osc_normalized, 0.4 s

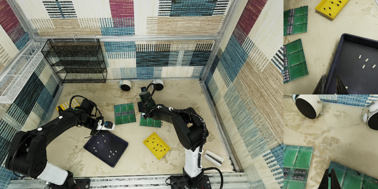R 459 -82 81, 74 19 -65, 22 -97 -3, 4. L 254 119 101, -2 -66 -75, -96 21 -16, 19. Camera -127 -61 884, 63 -1 -77, -3 -100 -1

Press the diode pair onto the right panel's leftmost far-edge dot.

[0.031, -0.039, -0.082, -0.002, 0.001, -0.085, 1.00, -0.023, 0.101, -0.043, 0.184, -0.061, -0.015, 0.61]
